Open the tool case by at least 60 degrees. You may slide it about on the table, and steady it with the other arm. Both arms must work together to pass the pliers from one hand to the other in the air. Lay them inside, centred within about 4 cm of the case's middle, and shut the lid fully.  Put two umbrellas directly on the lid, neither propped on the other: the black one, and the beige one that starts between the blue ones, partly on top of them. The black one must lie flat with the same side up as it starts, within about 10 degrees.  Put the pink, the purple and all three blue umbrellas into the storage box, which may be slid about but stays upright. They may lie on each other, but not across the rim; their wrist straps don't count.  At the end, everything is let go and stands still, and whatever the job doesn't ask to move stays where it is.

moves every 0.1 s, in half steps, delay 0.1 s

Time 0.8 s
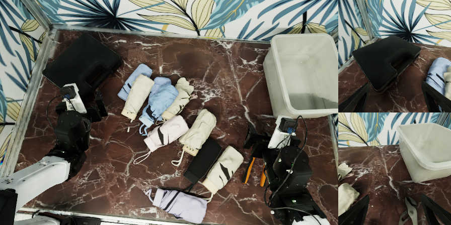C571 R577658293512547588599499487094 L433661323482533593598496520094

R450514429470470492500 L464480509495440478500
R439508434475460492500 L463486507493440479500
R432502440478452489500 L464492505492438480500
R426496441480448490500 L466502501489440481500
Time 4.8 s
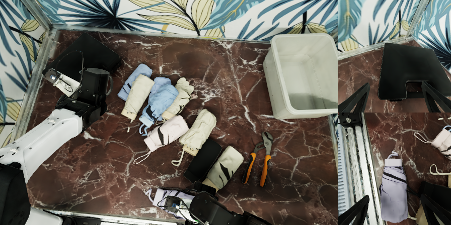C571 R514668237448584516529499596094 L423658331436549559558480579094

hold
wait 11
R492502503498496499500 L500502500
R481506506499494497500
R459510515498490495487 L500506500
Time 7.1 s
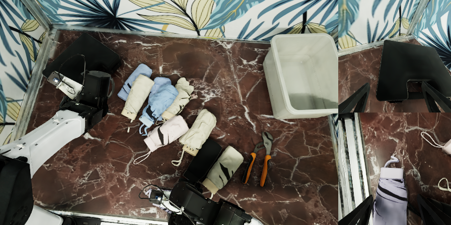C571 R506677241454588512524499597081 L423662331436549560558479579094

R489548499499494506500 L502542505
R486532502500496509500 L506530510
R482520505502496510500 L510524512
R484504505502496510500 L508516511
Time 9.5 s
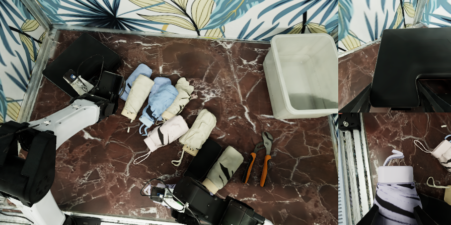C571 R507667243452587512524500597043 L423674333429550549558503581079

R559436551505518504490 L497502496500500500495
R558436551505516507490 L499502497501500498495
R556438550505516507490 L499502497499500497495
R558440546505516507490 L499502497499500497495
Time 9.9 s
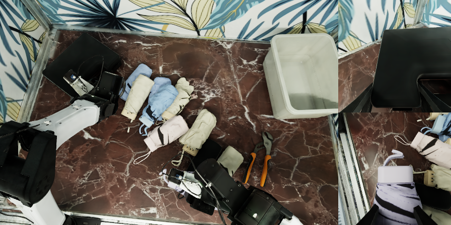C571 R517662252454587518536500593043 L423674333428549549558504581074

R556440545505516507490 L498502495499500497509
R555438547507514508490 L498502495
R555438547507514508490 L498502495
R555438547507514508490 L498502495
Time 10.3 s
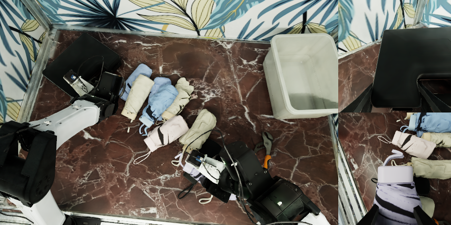C571 R527656260455586524547500588043 L423674333428549549558504581073

R555438547507514508490 L499502493
R553440546507514508490 L495488497
R553442546506514505490 L491474500498500495500
R551446545506514505490 L488448505500502500500
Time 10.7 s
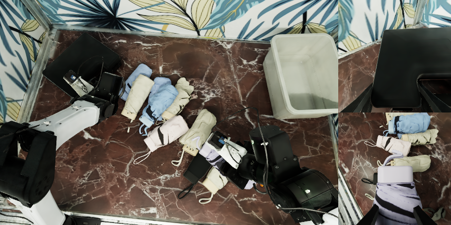C571 R538649270456584532557499582042 L423674333428549550559504581073

R552448548504514506490 L484422510505500507500
R552450548504514506490 L480400514514500518500
R552448548504514506490 L474382521521498526500
R550448547505514507490 L471380523523498529500
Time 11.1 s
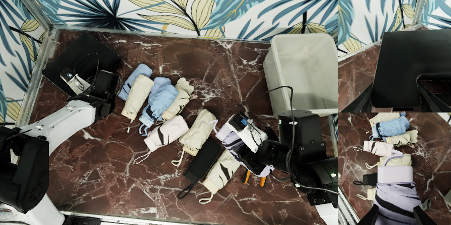C571 R548643279459583538566499575042 L423671332430551550560504580074

R550448547505514507490 L465380525525494530500
R552452548506516505490 L470400521523492525500
R553454551505516504490 L472416515521490521500
R552460552504516506490 L475422510522488518500
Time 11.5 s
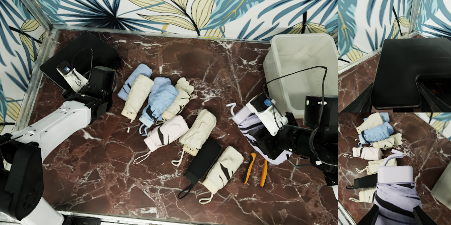C571 R559637289463582544575499566042 L421663335429545555564507577074

R553464555505516507490 L476426508522486515500
R553472555505516507490 L476428508522486513500
R552476557506518505490 L477430506522486513500
R552476561508518506490 L479434507521488512500
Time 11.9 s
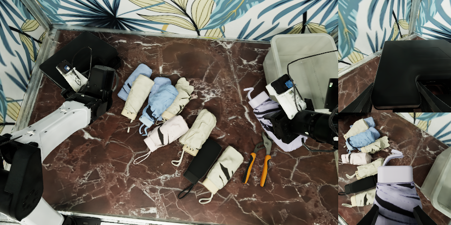C571 R570635298466581548582500558042 L421662335428543555564508577074

R554478567508518506490 L481442506520488510500
R557476570511520505490 L485454504516488508500
R558476573511522505490 L489466504513490504500
R558474573513522506490 L494476504512492503500
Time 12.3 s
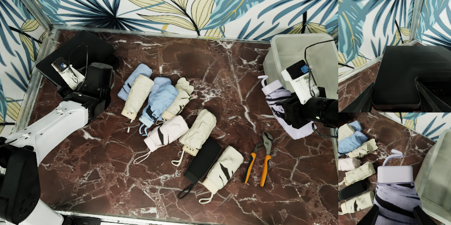C571 R580636307470581551587501549042 L419656335425538555561507579074

R559474576513522506490 L496486503509496500500
R560474577513524506490 L499494502505498498500
R560474577513524506490
R561474575511524505490
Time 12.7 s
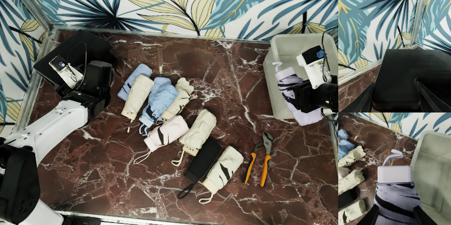C571 R589637318475579555592502540042 L418654336423534554559505581074

R563474576511524505490 L504502502
R564476574511526505490 L504504502
R565478572509526504490 L504504502
R565480568509526504490 L505504503
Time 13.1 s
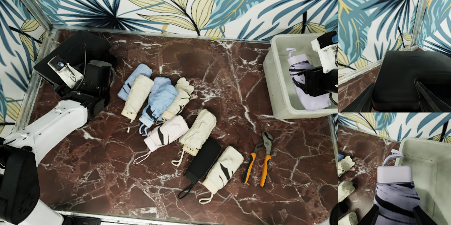C571 R599637329479578559595504530042 L418653336423534554558504581074

R560478563508524502490 L505504503
R549480546506522501490 L505506503
R541482538504520500490 L506506501
R535482528504518502490 L504506500
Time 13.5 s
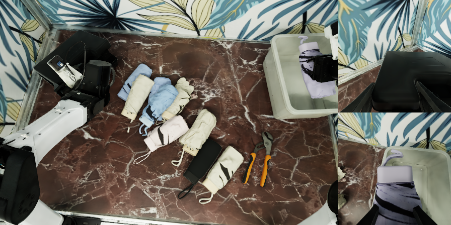C571 R608637338483576563598504521042 L418653336423534554558503581074

R533482527504516502490 L504506500
R530484521502514501490 L504506500
R527486518503514499490 L504506500
R521486512503512499490 L503508499
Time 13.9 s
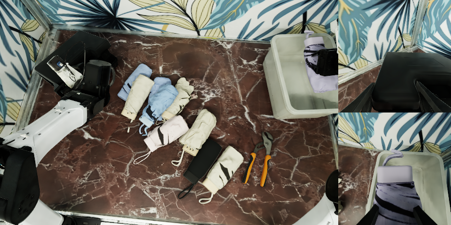C571 R611637343485575565599505516042 L418653336423534554558503581074

R521486512503512499490 L502508501
R522482515503512499490 L502508501
R525482517503512499490 L503508499
R521484512503510499490 L502508501
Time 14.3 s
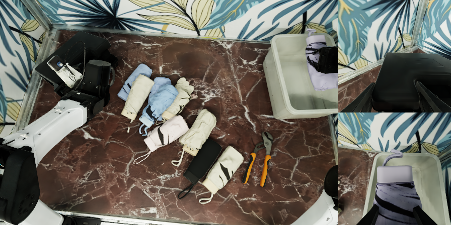C571 R613637345487575565599506514042 L418653336423534554558502581074

R515486505501508498490 L503508499
R510486503501508498490 L502508501
R508484502503508499490 L503506499
R509484504504506497490 L502506501
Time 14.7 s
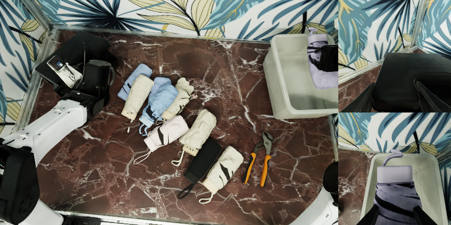C571 R614637345487575565599506512042 L418653336423534554558502581074

R507484504504506497490 L503506499
R507484504504506497490 L501506498
R505486503 L501506498
R503486504 L501506498
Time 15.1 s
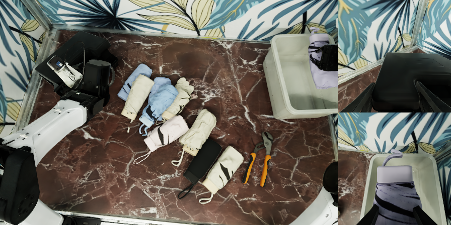C571 R615637345489575565599506511042 L418653336423534554558502581074

R501488503 L500506500
R499490502 L501506498
R499496502 L501506498
L501506498
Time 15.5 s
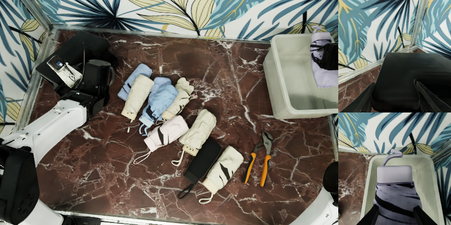C571 R616636346490575566599505509042 L418653336423534554558502581074

L499504497
L499504497
L499504497
R499506502500498500504 L495500496496500498504
R499514502499498502500 L491496496492498494500
R498538504493500505500 L481486489486498482500
R496564505488500507500 L473478482477498473500
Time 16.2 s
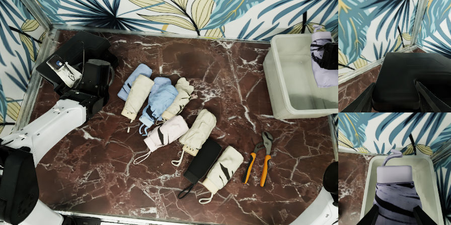C571 R616635346491574566599505509042 L418653336424536554559503581073

R493592505483500512500 L467474464474496467500
R493616505478500514500 L462474446472494466500
R491628505477500515500 L462476423473492469500
R488626505477498515500 L461476412473490473500
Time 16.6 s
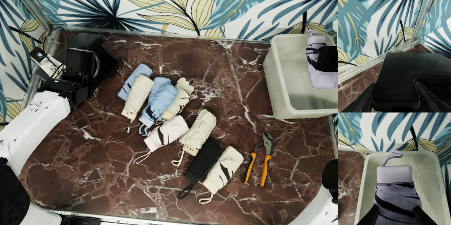C571 R616643347489577563599508508042 L413648334432553550559500581073

R484618505480498514500 L463478404472488475500
R481610506484498514500 L464478402474488476500
R475608506485498513500 L464480400474488476500
R471610506487498514500 L465480398474488476500
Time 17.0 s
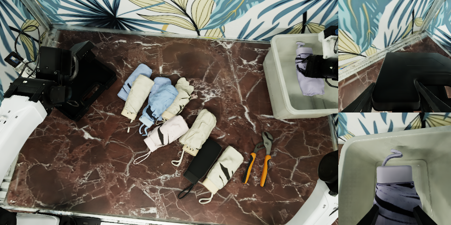C571 R617658348487582556599512506042 L408643323440568542556499583073

R468612506487496514500 L464478400474488476500
R466614506488496512500 L464478400475488474500
R464612505488496512500 L463480404473490473500
R463608502488496512500 L462480405474490472500
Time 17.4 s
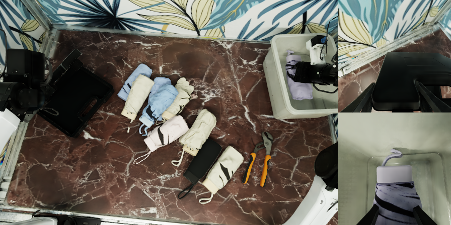C571 R615671349485583553599515505042 L403640310449580532552499585073

R468588502490496511500 L458480417472492466500
R471572499491496509500 L457480428471494464500
R476552495493498510500 L454484448470498461500
R478540491493498510500 L456492467470500456500
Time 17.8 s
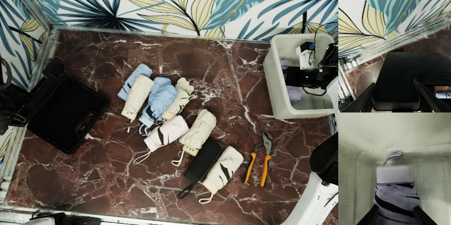C571 R613681350483584551598517505042 L394635299462590520547500588073

R477534489491496509523 L457506492471502455500
R475534488491496509523 L459512502471504455500
R480520481492496507515 L473512500476504463500
R485506472490496506500 L487510496479504470500
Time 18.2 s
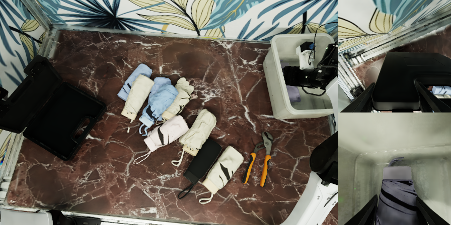C571 R613681351483584552598517504064 L385634299479597511546500589073

R491480460490498502500 L503508488486502480500
R500450451491498500500 L509504487489500486500
R508424444495498497500 L512508486492500489500
R514402444496498494500 L511508487491498491514
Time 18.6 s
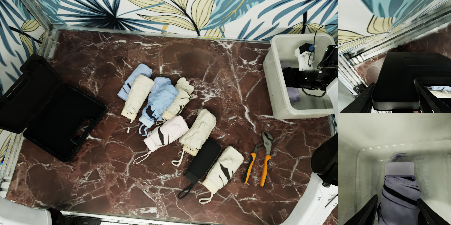C571 R612679349482584551598518505064 L382634300487599507548500588073

R520402441497498492500 L508510488491498491500
R522412437495500493500 L507508490493496492496
R515442443489500495500 L504512493494496495488
R509446440487500494500 L500514496494496495492
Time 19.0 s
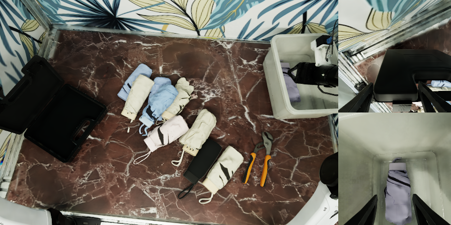C571 R615663344485582555599514505064 L384633299490599506549500587078

R506438438488500492500 L497514496495496497500
R506420434492500489500 L497514496495496497500
R507426445495500488500 L497512496496496500500
R498426441495504487500 L497512496496496500500
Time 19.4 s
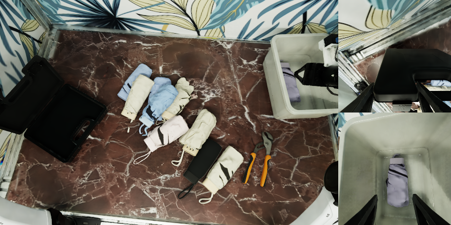C571 R616655339488584553599512504064 L384633299491599505549499587074

R487434436493504488500 L497512496496496500500
R479436425489506486500 L497512496
R483458436487506489500 L497512496
R471468432487506491500 L497510496
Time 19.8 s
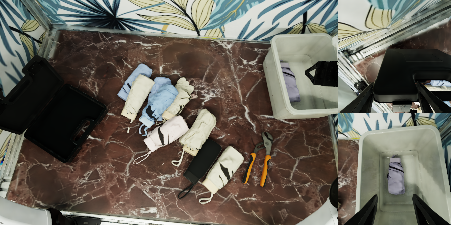C571 R616643333495583556600505502064 L384633299492599505548499588074

R462480423484508492500 L497510496
R456496405478512496529 L497510496
R452494398479512497529 L497510496
R453500397480514499515 L496508498
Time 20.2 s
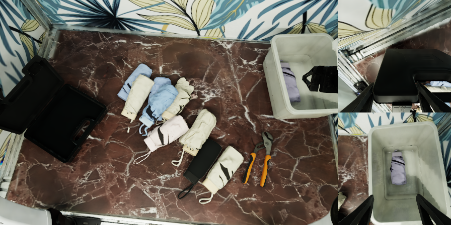C571 R610638324499585553600502499085 L384634299492600505548499588074

R455508396480514499500 L496508498
R455516397479514501500 L497508496
R455518397479514501500 L497508496
R455518397479514501500 L497508496
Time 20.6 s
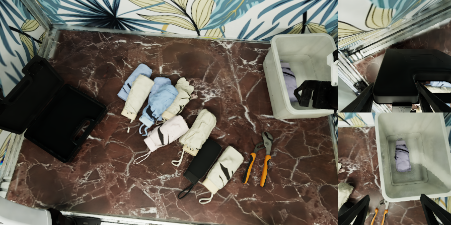C571 R603637311501587549600502494093 L384634299492600505547500588074

R455516396479516501500 L497508496
R455518396478516500500 L496508498
R456518394478516500500 L496506498
R460528396476516499500 L496506498
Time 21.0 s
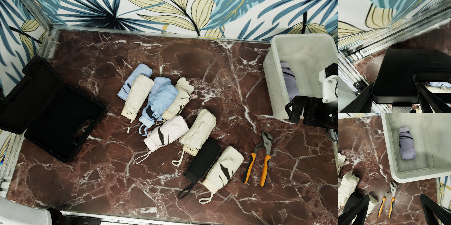C571 R595637299502589545599503489093 L384634299492600505547500588074

R464536397475516501500 L496506498
R466546401475516501500 L497506496
R469554405475516501500 L497506496
R473564409476516499500 L497506496
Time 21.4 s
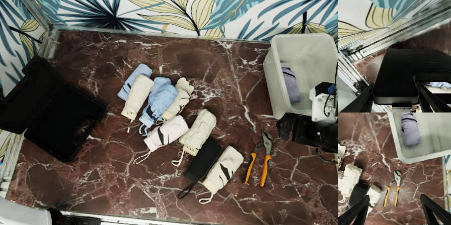C571 R588639289503592540599504484093 L384634299492600505547500588074

R475570414477516497500 L497506496
R479576421479516498500 L497506496
R482578429481516497500 L497506496
R485576435484516497500 L497506496
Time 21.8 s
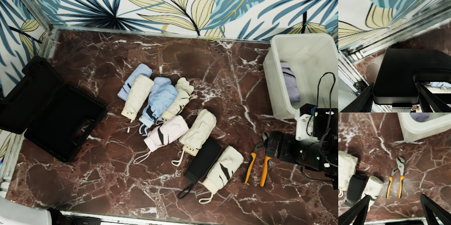C571 R582648277503595532598504479093 L384634299492600505547500588074

R489568441485514495500 L497506496
R493554452487512496500 L497506496
R496544458489512495500 L497506496
R499538462489510495500 L497506496
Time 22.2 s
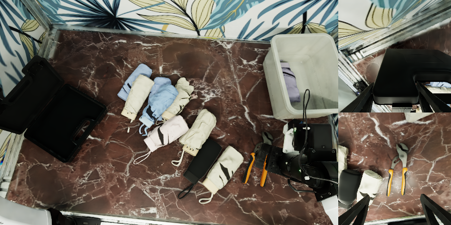C571 R578659269504597526596504473093 L384634299492600505547500588074

R499536462489508495500 L497506496
R501532462489508495500 L497506496
R502530465489506495500 L497506496
R503526466490504493500 L497506496
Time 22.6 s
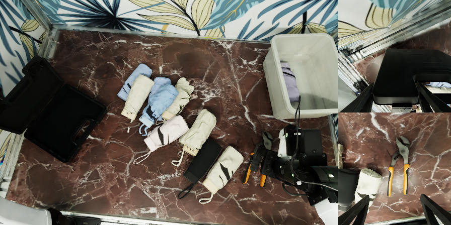C571 R577663267504597524595504470093 L384634299492600505547500588074

R505526467490504493500 L497506496
R506526465490504493500 L497506496
R506526465489504495500 L497506496
R507522468490504493500 L497506496
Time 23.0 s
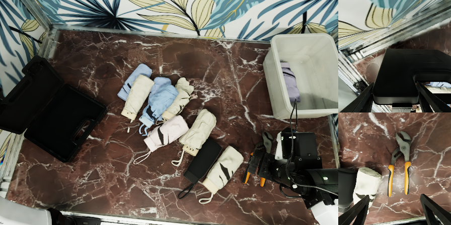C571 R576665265504597524595504468093 L384634299492600505547500588074

R508518470490502493500 L497506496
R507514472490500493500 L497506496
R509512473490500493500 L497506496
R509512473488500492500 L497506496
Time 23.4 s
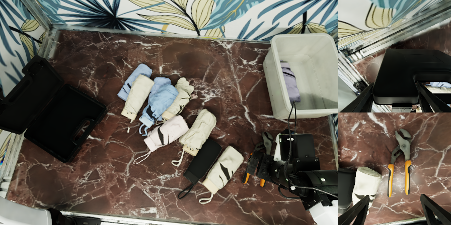C571 R576667265504597524594504467093 L384634299492600505547500588074

R509512473488500492500 L497506496
R509512473489500495500 L497506496
R507510477491500496500 L497506496
R505504485495500497500 L497506496
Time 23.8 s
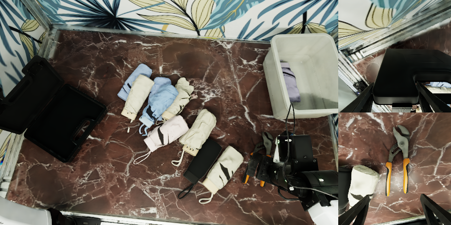C571 R576668262506598521595501467093 L384634299492600505547500588074

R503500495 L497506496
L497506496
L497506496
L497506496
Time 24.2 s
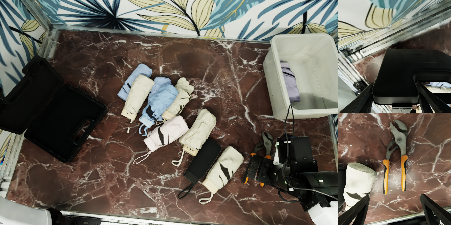C571 R577668261507598519594499467093 L384634299492600505547500588074

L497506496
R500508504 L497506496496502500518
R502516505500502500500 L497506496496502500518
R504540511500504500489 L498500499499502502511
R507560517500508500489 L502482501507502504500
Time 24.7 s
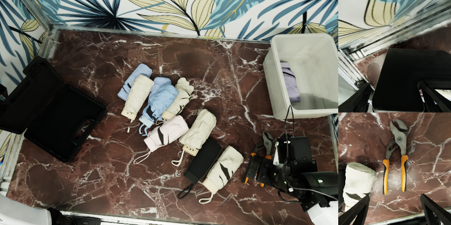C571 R577669261507598519594499467091 L383638299493600500546503589091

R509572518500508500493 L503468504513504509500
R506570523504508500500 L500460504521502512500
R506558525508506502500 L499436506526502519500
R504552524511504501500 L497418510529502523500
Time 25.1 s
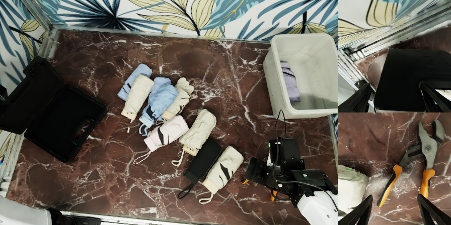C571 R577680260508599515594498466082 L383636298492600501546503589092

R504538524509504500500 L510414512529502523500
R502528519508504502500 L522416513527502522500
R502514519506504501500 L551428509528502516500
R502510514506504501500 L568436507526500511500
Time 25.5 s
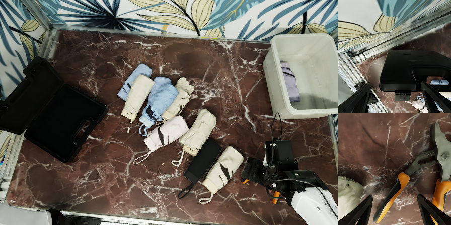C571 R577686262508598517594499465082 L385628298483598510547499588092

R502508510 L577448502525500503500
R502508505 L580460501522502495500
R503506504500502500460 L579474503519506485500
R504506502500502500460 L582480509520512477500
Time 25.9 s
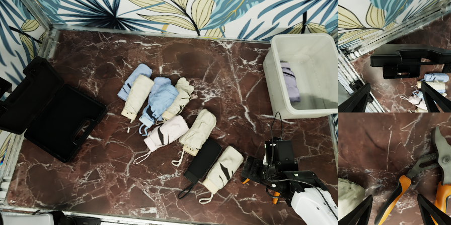C571 R577686263508598519594500465073 L397621297482597519550493586092

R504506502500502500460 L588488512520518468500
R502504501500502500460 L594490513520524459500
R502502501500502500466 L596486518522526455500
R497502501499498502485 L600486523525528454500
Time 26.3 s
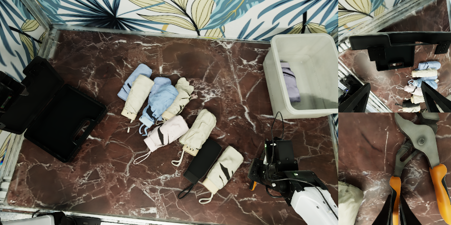C571 R578687263508598520593500463015 L408622296497597522553482583092

R500488496497500501487 L604484524526532452500
R500474496497500501487 L605482523527534453500
R500444496497500501487 L598478523530532457500
R498416499 L595478524532530458500
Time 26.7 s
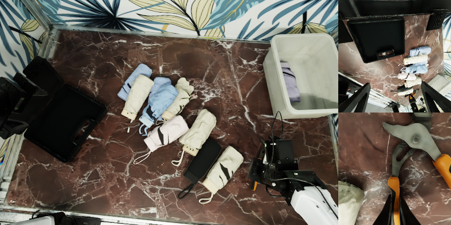C571 R578687263508598519593500464014 L419624297517595525555469578092

R496408507 L581474522530526466500
R488400516509498509490 L580472524536526464500
R480400514510498516490 L584470524538526463500
R479420510508498515490 L572470522536522468500
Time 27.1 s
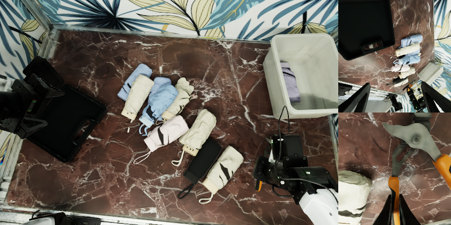C571 R577676263506598517593500464014 L430626298537588529555454569092

R464422518512496526490 L577466525539524466500
R451424523514494536490 L582464527542526460500
R438416530516492546490 L595468524544528457500
R430408537520490550490 L601464525545528453500
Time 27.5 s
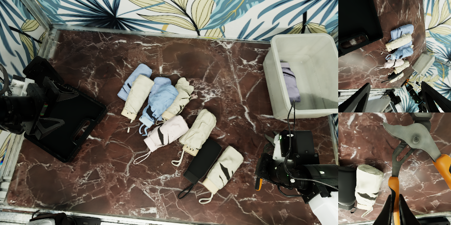C571 R574668264497598517593509464014 L438627299550580533553442561092

R425406539523490554490 L600458527547528450500
R422406537522488555490 L600452527550528449500
R420404536524488556490 L599448529550528449500
R419402538524488556490 L600444527552530448500
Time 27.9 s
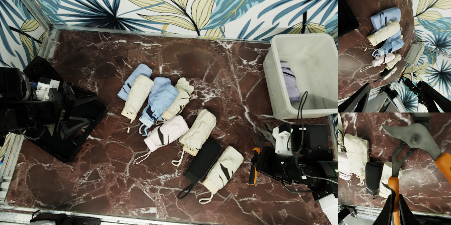C571 R564658268473594523588533467014 L453631300570562535544424547092

R415404541523488558490 L597440525552530448500
R413406542523490558490 L596438523552530448500
R411408545525490559490 L596434518555530447500
R409408549527490558490 L597430516555532447500
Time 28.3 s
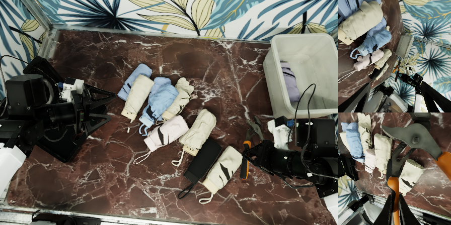C571 R555650272453584526579554469014 L466633302584542534531411534092

R400408553530488557490 L590428515554530449500
R397410556530486557490 L586430515553530450500
R394414557530488557490 L568432507549526459500
R397420556530488557490 L554430500546522465500
